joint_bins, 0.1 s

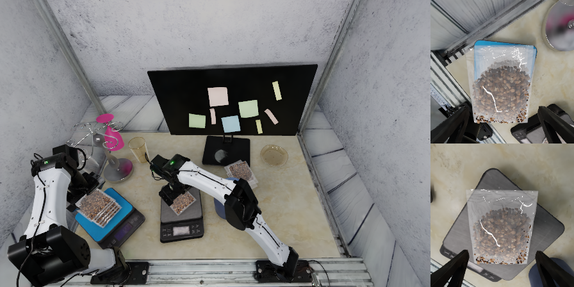R joints 58 134 129 -76 2 12, 270 105 107, 12 11 -99, 70 -71 0, 86. L joints 25 78 76 -80 -6 -35, 218 428 195, 9 17 -98, 86 -50 0, 87. Camera -132 -55 882, 66 0 -75, -1 -100 -1

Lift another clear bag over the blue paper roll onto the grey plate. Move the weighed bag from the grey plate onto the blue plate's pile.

120 118 125 124 128 126 254 116 124 125 125 127 112 255
